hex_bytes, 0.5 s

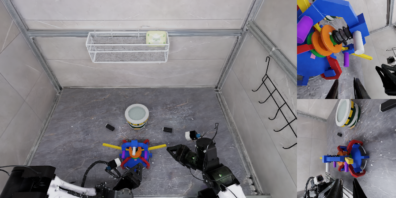R 102 717 312, -69 49 53, 56 83 -5, 20. L -43 771 261, 45 26 86, 51 -86 0, 22. Camera 885, 0 76 65, 100 0 0

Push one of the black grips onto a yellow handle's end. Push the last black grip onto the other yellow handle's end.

90473A7878587C46E3C83921A337547F77FE7E7C10
